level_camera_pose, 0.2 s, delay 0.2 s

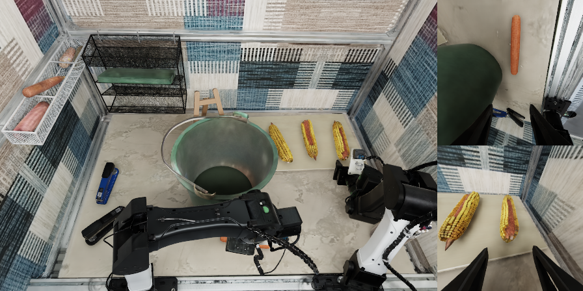R 500 825 564, 18 29 94, 98 -14 -14, 72. L 55 721 262, -15 94 30, -17 28 -95, 56. Camera 885, 1 79 62, 100 -1 0
R625706391518529594598486486072 L514680316485594530483528405056

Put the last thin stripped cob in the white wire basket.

L533692316478594525483522404056
